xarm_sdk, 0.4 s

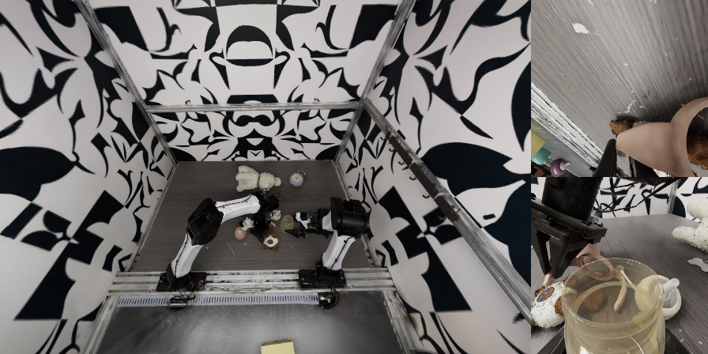R 242 -180 53, 21 97 -13, 98 -22 -2, 67. L 167 -45 44, -44 -8 -90, 81 -47 -35, 9. Camera -135 -57 893, 64 -1 -77, -2 -100 0
right.set_servo_cartesian([241.5, -180.0, 53.0, -171.6, -82.7, 69.0])
right.set_gripper_position(600)
left.set_servo_cartesian([167.4, -45.1, 44.2, -158.4, 15.6, 65.8])
left.set_gripper_position(79)

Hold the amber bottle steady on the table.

right.set_servo_cartesian([241.8, -180.1, 53.2, -172.1, -82.5, 69.5])
right.set_gripper_position(506)
left.set_servo_cartesian([168.5, -45.0, 58.6, -158.9, 15.9, 64.9])
left.set_gripper_position(0)
